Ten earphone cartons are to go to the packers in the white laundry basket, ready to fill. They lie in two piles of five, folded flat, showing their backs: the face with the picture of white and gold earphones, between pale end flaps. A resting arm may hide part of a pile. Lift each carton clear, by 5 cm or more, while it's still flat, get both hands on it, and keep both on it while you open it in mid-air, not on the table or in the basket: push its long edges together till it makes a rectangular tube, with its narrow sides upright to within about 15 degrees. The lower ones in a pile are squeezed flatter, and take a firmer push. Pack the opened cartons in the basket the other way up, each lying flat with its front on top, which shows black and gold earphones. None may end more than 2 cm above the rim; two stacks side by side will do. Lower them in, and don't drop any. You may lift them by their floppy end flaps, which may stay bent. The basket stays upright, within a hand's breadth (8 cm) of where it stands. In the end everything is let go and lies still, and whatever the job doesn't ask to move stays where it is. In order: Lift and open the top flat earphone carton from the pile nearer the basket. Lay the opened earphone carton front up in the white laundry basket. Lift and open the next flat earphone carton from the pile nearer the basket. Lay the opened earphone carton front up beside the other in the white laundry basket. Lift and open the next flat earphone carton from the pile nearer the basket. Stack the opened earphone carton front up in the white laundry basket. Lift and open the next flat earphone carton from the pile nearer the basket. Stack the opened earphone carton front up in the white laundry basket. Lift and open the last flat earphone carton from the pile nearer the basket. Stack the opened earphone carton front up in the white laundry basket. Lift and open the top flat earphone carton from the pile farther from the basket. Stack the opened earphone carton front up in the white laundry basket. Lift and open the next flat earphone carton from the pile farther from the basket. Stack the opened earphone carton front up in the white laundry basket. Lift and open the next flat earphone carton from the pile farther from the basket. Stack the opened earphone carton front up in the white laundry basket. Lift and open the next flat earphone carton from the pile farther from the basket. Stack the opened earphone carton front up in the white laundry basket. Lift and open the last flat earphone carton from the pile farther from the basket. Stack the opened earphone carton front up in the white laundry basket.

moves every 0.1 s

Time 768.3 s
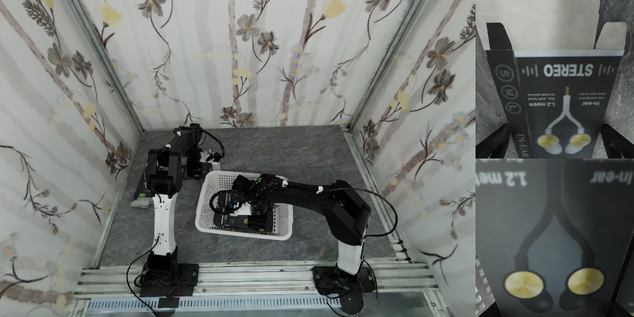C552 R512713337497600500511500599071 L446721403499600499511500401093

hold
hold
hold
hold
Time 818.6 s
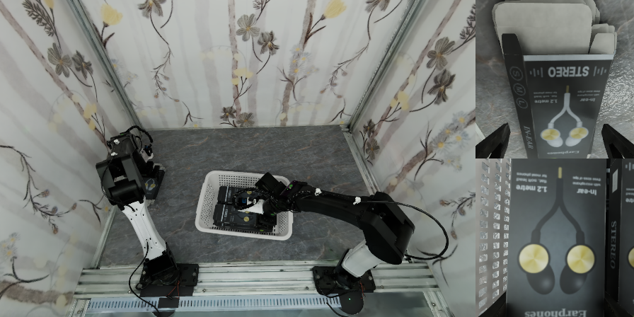C552 R511707336458590504511501599070 L391714388502600500600498492094

L501514496
L501512496
L501510496
L501510495
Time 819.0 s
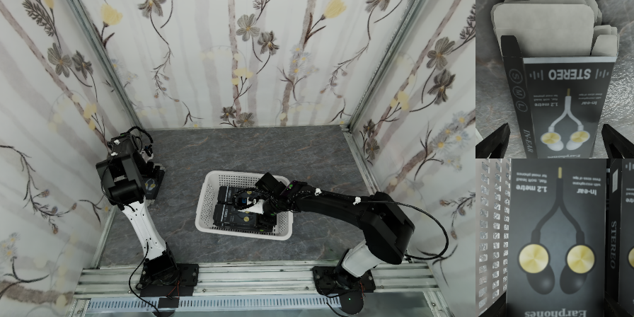C552 R511707336458590504511501599070 L391715388502600500600498492094

L501510495
L502510495
L502509495
L501505497
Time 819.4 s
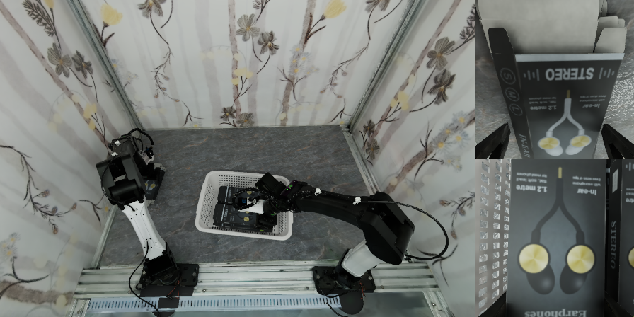C552 R511707336458590504511501599070 L392717387503600498600497492094

hold
hold
hold
R500500501500501500514 L500499500501500501493
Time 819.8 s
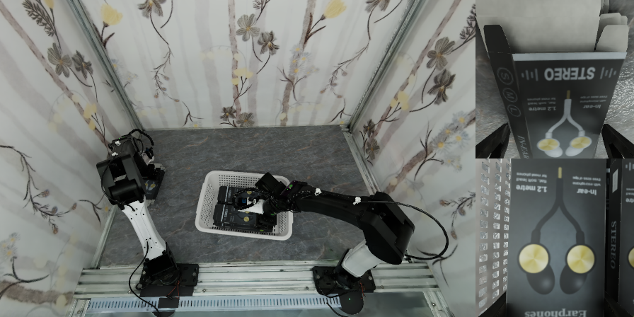C552 R511707336458590504511501599071 L392718387503600498600497492093

R500500501500501500510 L500499500501500501493
R500500501500501500507 L500499500500500501495
L500498500
L500498500
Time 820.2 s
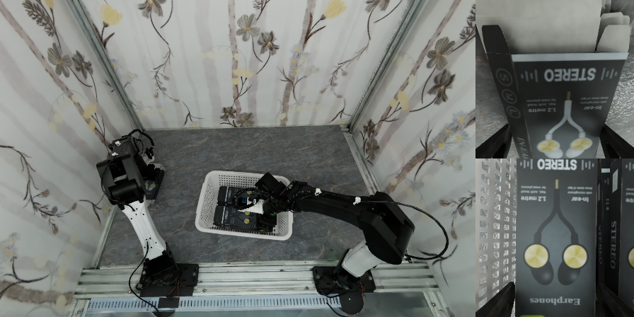C552 R511707336458590504511501599080 L392718387503600498600497492089

L500498500
R500493500 L501498500
R500486500 L501498500
R500476501500500502500 L500489500501501500500
R500468501500501503500 L500479500502501499500
R500467503501501508500 L504468502506504496500
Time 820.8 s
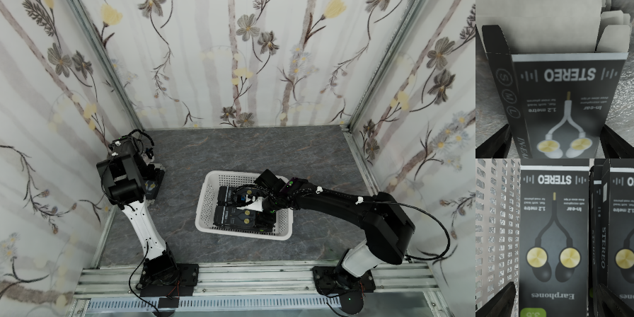C552 R510702337456590504511501599080 L392718386503600497600497492089

R500466506502502513500 L508458504511508494500
R499470510502503516514 L515448509518511492500
R497475512502502517514 L522445512521513491500
R496484508502501514509 L522457510517511492500
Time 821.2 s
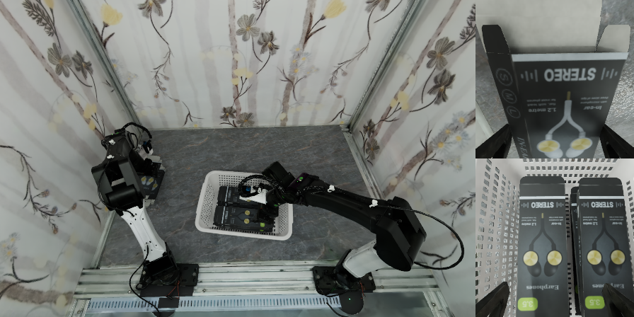C552 R510694341445583508514500599094 L394704388507599511598495483089

R496487508502501513500 L527464510517511491500
R495485509502500514500 L531468510517512491500
R495483510503501514500 L530470510516511492500
R496482512503501515500 L533463514519511493500
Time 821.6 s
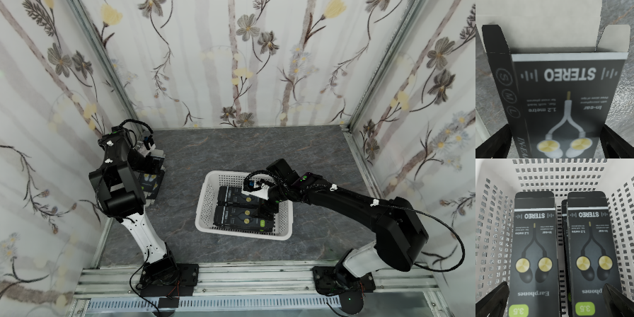C552 R509692345437577509515501599094 L400697388515597521596491474089

R495482511503501516500 L536460517521512493500
R495483511503501515500 L535463516520511493500
R495482512503500515500 L537462516520512492500
R495481513503500516500 L538462516521512492500
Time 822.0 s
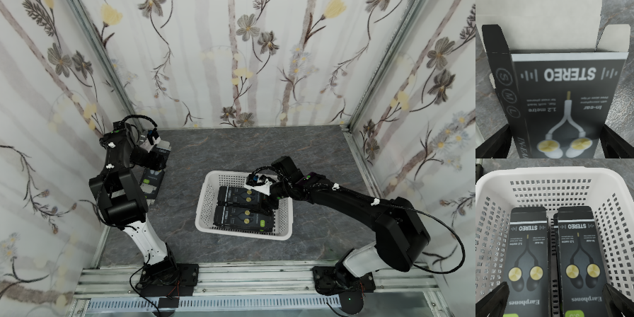C552 R508689349428569511517502599094 L409688391521592534593492464089

R496483513503500515500 L538463515520511492500
R496485512502500515500 L541461514521512492500
R496486512501499515500 L542459515522512492500
R496488512501499515500 L542461514521511492500
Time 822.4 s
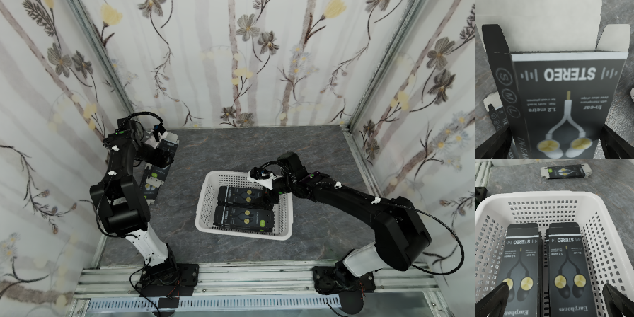C552 R507685354420558513517502598094 L420680393529584545589493454089

R496490513501499515500 L543460513521511491500
R496492512500499514500 L545460512520512490500
R497491512500499514500 L544461511520511490500
R498489513501499515500 L546461510520512489500
